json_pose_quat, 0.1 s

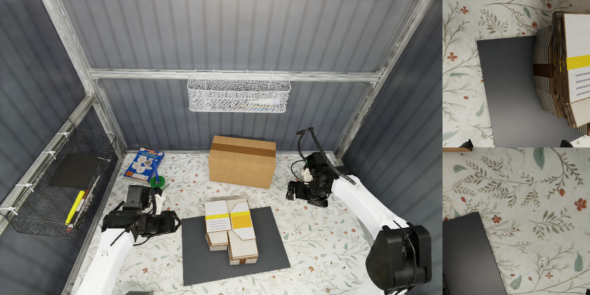R 377 -221 145, 25 14 -96, -11 -98 -18, 92. L 242 252 168, 38 -36 -85, 4 -91 40, 60. Camera -84 62 902, 69 3 -72, 4 -100 0
{"right": {"position": [0.377, -0.221, 0.145], "rotation": [0.081, -0.987, 0.067, -0.120], "gripper": 0.092}, "left": {"position": [0.242, 0.252, 0.168], "rotation": [0.197, 0.961, 0.060, 0.184], "gripper": 0.060}}

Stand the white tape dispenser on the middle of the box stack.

{"right": {"position": [0.410, -0.238, 0.152], "rotation": [0.088, -0.982, 0.039, -0.162], "gripper": 0.093}, "left": {"position": [0.252, 0.252, 0.181], "rotation": [0.200, 0.955, 0.054, 0.214]}}
